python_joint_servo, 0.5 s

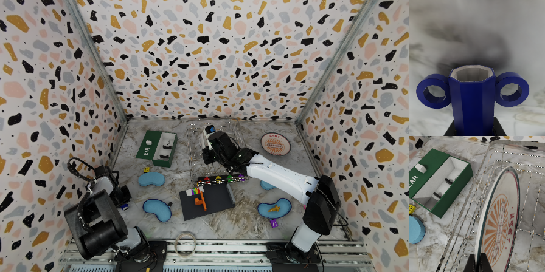R joints 48 102 85 -24 10 21, 357 52 218, 64 44 -63, 45 -88 -15, 5. L joints 34 83 41 -45 -1 0, 183 432 27, 5 3 -100, 57 -82 0, 28. Camera -110 67 870, 64 -1 -77, 1 -100 2
right.servo_j([0.844, 1.774, 1.481, -0.415, 0.177, 0.362])
right.gripper.move(0.005)
left.servo_j([0.597, 1.454, 0.715, -0.787, -0.019, -0.006])
left.gripper.move(0.028)

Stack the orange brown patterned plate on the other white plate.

right.servo_j([0.809, 1.850, 1.833, -0.842, 0.406, 0.200])
right.gripper.move(0.000)
left.servo_j([0.604, 1.462, 0.848, -0.932, 0.015, 0.896])
left.gripper.move(0.016)
